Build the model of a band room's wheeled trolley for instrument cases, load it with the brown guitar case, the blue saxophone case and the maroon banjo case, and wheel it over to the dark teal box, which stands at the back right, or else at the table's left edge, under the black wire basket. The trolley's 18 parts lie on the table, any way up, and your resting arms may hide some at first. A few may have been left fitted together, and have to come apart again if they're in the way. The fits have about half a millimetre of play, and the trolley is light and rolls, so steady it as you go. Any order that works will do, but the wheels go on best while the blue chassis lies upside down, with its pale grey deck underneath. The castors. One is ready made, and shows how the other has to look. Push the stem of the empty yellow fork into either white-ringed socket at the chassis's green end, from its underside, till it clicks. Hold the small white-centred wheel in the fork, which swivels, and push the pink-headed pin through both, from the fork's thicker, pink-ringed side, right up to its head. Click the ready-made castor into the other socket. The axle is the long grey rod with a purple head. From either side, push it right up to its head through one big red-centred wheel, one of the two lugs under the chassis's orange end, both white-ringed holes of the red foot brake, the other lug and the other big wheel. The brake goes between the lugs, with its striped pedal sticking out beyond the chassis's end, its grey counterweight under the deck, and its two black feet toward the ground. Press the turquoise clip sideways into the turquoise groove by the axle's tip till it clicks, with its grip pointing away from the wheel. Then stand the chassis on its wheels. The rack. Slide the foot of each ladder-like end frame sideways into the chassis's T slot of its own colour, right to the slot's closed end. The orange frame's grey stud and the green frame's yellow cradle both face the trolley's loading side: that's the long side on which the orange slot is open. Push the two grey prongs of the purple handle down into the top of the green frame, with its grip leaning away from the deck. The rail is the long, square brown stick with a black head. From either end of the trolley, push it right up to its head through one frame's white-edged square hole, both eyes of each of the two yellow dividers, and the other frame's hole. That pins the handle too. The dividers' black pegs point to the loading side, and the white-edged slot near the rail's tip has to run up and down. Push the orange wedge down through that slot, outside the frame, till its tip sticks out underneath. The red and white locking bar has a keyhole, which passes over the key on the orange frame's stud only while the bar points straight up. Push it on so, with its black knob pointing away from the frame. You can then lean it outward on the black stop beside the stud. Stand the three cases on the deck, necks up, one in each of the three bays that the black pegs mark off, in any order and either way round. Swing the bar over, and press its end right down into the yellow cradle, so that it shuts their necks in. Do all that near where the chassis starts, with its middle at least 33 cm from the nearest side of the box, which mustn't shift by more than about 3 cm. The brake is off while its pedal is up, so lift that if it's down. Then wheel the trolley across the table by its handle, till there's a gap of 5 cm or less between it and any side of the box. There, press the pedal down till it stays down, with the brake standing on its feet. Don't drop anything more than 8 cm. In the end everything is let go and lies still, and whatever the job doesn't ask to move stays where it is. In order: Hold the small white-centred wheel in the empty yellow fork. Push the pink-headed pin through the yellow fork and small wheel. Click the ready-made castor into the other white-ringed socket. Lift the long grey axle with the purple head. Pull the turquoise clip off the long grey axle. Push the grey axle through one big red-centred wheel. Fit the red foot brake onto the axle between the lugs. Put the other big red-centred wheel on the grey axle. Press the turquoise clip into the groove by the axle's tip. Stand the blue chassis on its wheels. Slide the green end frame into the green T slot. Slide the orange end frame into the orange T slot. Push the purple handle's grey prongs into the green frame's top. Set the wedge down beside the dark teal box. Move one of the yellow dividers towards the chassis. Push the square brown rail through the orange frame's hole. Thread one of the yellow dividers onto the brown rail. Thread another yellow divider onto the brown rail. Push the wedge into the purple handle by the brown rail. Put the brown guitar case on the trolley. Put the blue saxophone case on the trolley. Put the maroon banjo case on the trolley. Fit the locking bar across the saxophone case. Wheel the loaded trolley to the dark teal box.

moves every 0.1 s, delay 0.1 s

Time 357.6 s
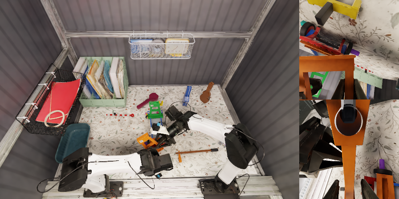C551 R504691321428556459475534591032 L494697317497575567412530462012

hold
hold
R499500499
hold
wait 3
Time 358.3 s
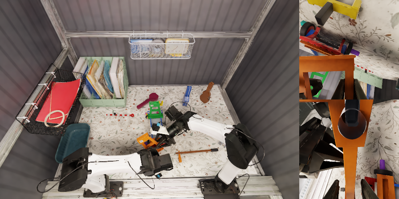C551 R504691321428556459475534590032 L494697317497575567412530462012

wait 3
R500501500500499500468
R500501500500499499468
R500501500500499499488
R500501500500500499491
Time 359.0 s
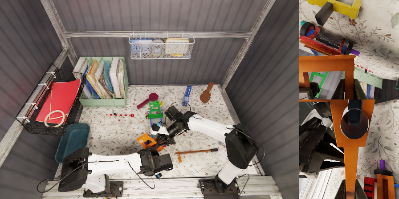C551 R504691321428556459474534591010 L494697317497575567412530462012

R499500501500500500491
R499500501500500500492
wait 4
L500500500500500500523
L500500500500500500523
L500500500500500500519
hold
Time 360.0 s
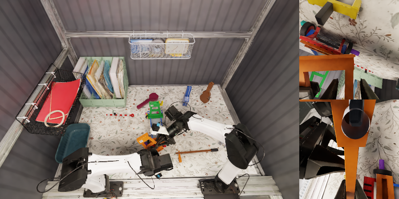C551 R504691321428557459475533591010 L494697317497575567412530462034

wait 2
L494495493499498502500
L488489486499497504500
L495479479499498502500
L504470476500500498500
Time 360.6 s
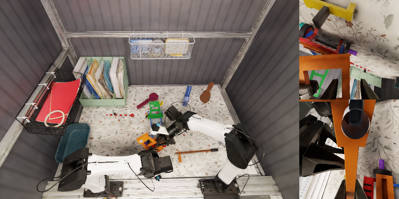C551 R504692321429557459475534591010 L493697314496575566412528462034

L504475484
L498485493
L493494500501496501500
L494496502501497502500
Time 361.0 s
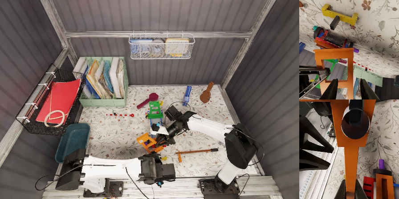C551 R504692321429557459475534591010 L495691308499575566411530464034

L497496502501497501500
L498495503
L500496503
L500498502
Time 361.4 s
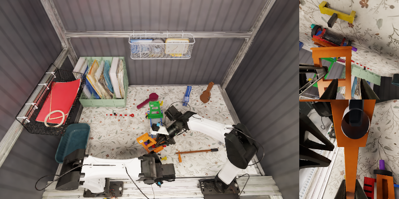C551 R504691321428556459474534591010 L495690308498575566412530463034

L499500502
L499502501
hold
hold
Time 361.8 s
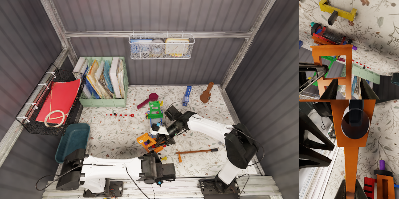C551 R504691321428556459474534590010 L494689308497575566412530462034

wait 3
R507502499500499499491
R514503499501498498491
R522503500501498498491 L501501495493498499540
R528503503502498498491 L501502491486497498540
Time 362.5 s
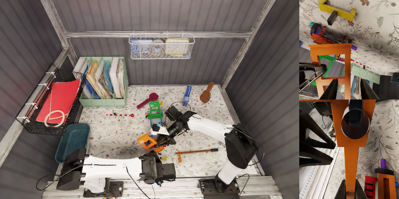C551 R506692321429556458474535590010 L494689308497575566412529462044

R533502502503498499491 L505497490480494495527
R535501498503497499491 L508493490477492493507
R539500493503496499491 L510488490475491491500
R543498488502495499491 L510487489475491490500
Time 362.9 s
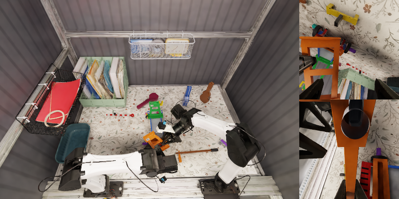C551 R514693324429558459475535591010 L497686309497584555418529451080

R548495485502495500491 L509486488475491489500
R551493482501495501491 L509485487475492489500
R541494481501495501491 L507490486480495492500
R536493484501497504491 L509486487480496490500
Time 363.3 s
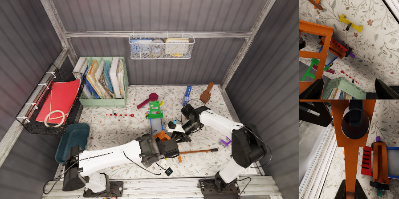C551 R529691324428557460475533591010 L500679310503593536429527436080

R534493488502500506491 L510482487478495488500
R528494495504504508491 L514478493477493485500
R521495502505507510491 L516479497477493483500
R509496504506506511491 L515490500477493484500
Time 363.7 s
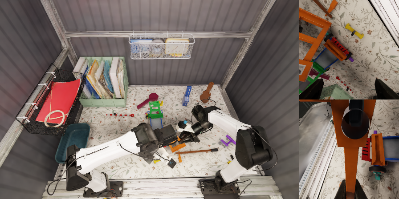C551 R538690326423554467479528594010 L503672311513597521438525425080

R502499507507506512491 L515499504477493484500
R499499509508505512491 L513508510477492485500
R498498511509506512491 L513512514477491484500
R499496512509506512491 L513514518478491483500
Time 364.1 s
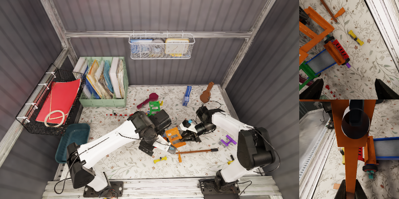C551 R538691329417548473482522596010 L503674316520598506451515414080

R499496511509506512491 L512515519479491482500
R499495511509506512491 L509515520480492481500
R500494512509506512491 L507514521481492479500
R501493512510506513491 L505511523483492478500
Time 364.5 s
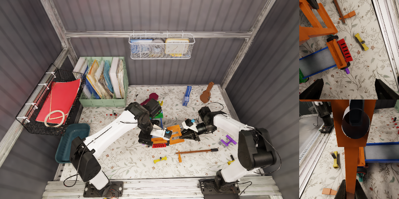C551 R538691333410541482486512598010 L501679326532595493468504405080

R502493513510506513491 L504509524484492477500
R502498510509505512491 L502507525486491476500
R502501508509504511491 L499506525487491475500
R502510502505503507491 L496503526489491474500
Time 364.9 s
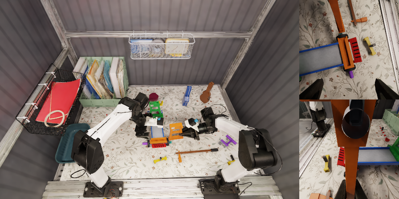C551 R539691338406532491491502600010 L497683338548587487485494401080

R502518497501502504491 L494501527491491473500
R501516495 L492499528493491472500
R501511496 L490498528495490472500
R501505496 L497496519498495477500
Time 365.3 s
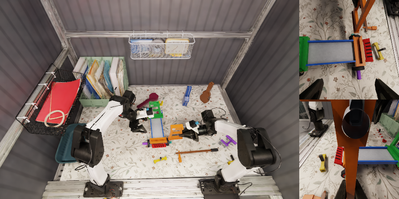C551 R539695338404528494493499600010 L489686350567573490502485401080

R501503496 L500497522501496477500
R501503495 L501498527504497477500
R501503495 L502500525505498479500
R501503495 L501505530507498479500
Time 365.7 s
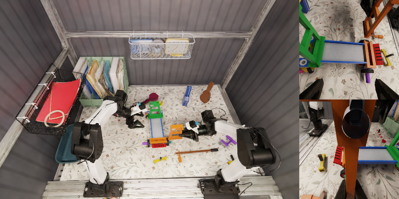C551 R539695338404528494493499600010 L486688359578563497509485402080

R500501497 L504507533510500478500
L506508534512501478500
L507513534513502477500
L507514532514503477500
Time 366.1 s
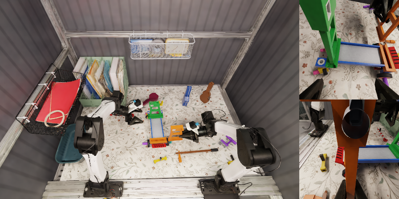C551 R539696337404528494494500600010 L484693368585553503511489401080

L508514530514504478500
L507506519512504482500
L506505511509504485500
L504503506507504486500
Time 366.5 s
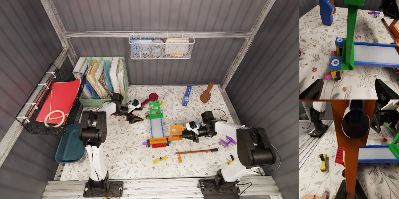C551 R539696338404527494494500600010 L485701378591541508510497401080

L503507504504504487500
L502511502502503489500
L502507500503503490500
L503502500504503491500
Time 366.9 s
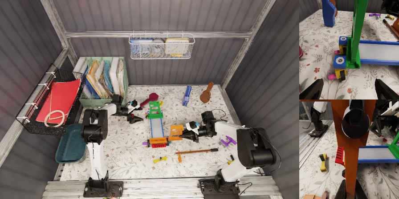C551 R539696338404527494494500600010 L484705380593536508510497401080

L503502498503503491500
L503504497501503491500
L502505497501503491500
L502505496500503491500
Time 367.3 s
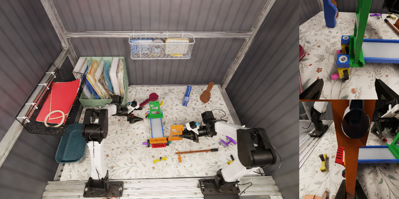C551 R539696338404527494494500600010 L484707381594534509510499401080

L503502496501503492500
L503499495501503492500
L504496495501503493500
L504496494501503493500
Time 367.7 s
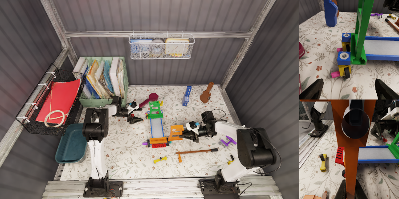C551 R539696338404527494494500600010 L484709382594533509510499401080

L504496494500503493500
L504496494500503493500
L503497494500503494500
L503498495500502495500
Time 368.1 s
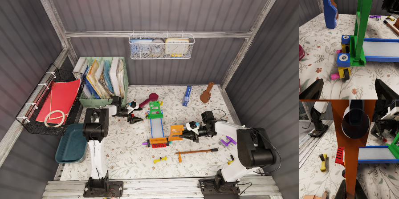C551 R539696338404527494494500600010 L484708381595530508509498400080

L502499496500502497500
L501499498
hold
hold
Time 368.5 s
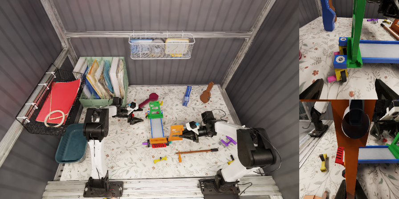C551 R539696338404527494494500600010 L484708380596526507507498400080

hold
hold
L500499502
L500498502
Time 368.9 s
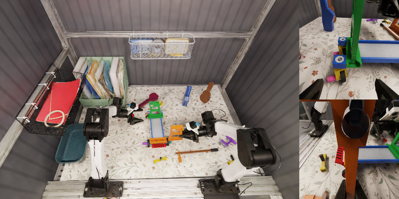C551 R539696338404527494494500600010 L484708380596526506507498400080

L500499502
hold
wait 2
L506501506501498501500
L511501511502497501500
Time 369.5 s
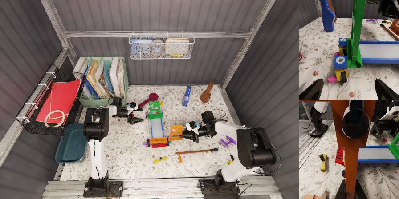C551 R539696338404527494494500600010 L485708381596526507507499400080

L517503510502497501500
L519506505
L519508500
L513507501
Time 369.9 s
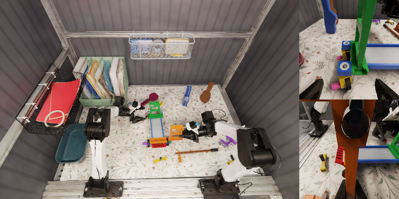C551 R539696338404527494494500600010 L489708383596526508508501400080

L509507501499498501500
L507507500
L508508498498499501500
L510510495
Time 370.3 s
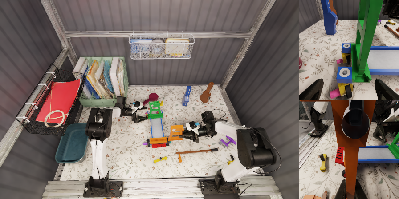C551 R539696338404527494494500600010 L492708383596525508508501400080

L511511495
L508510496498500502500
L505509498
L502507499
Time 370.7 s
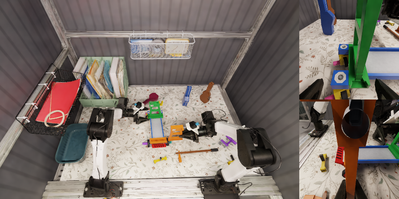C551 R539696338404527494494500600010 L494709382597525507507499400080

L501505500
L501504500
L501504500
L501503500
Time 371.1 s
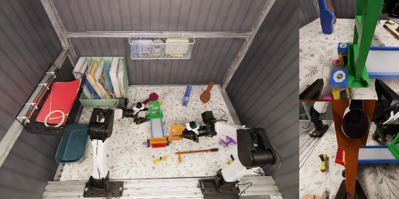C551 R539696338404527494494500600010 L494710382596526507508499400080

L502503500
L501502499
hold
hold
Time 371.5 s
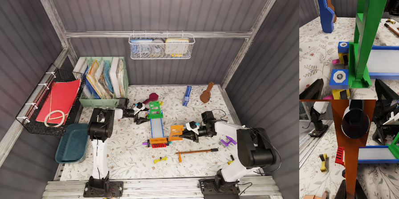C551 R539696337404527494494500600010 L495710382596527507508499400080

hold
L501501499
L502500499
L502500499
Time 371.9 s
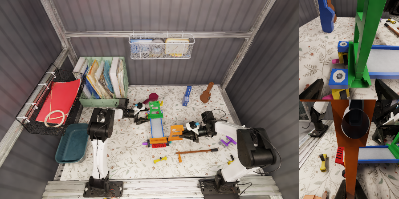C551 R539696337404527494494500600010 L495711382596527508508499400080

hold
hold
hold
hold
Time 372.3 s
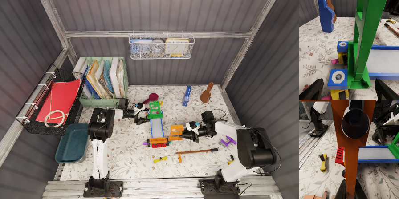C551 R539696337404527494494500600010 L495711382596527508508499400080

hold
L500499500500500500460
L500499500500500500460
L500499500500500500460
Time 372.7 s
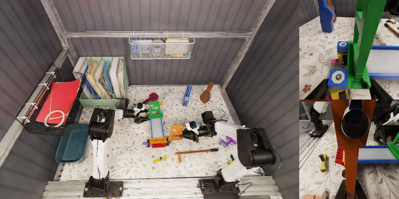C551 R539696337404527494494500600010 L495711382596527507508499400058

L500499500500500500460
L500499500500500500460
L500499500500500500460
hold
